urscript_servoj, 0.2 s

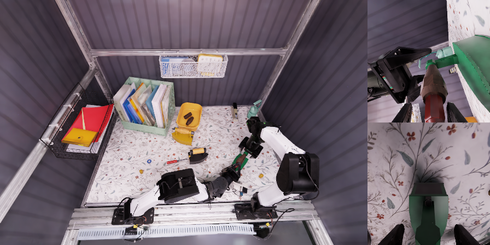R joints -2 90 67 -67 0 44, 273 -313 105, 0 0 -100, -72 -70 0, 53. L joints -78 136 68 70 -33 112, 203 -237 106, 71 -71 2, 25 23 -94, 39. Camera -118 57 883, 63 -2 -78, -4 -100 0
servoj([-0.0272, 1.5697, 1.1751, -1.1618, 0.0073, 0.7695]) # right
rq_move(98) # right
servoj([-1.3681, 2.3818, 1.1820, 1.2291, -0.5834, 1.9521]) # left
rq_move(141) # left

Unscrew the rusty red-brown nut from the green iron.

servoj([-0.0245, 1.5757, 1.1733, -1.1555, 0.0098, 0.7634]) # right
rq_move(95) # right
servoj([-1.3626, 2.3870, 1.1850, 1.2132, -0.5732, 1.9489]) # left
rq_move(144) # left
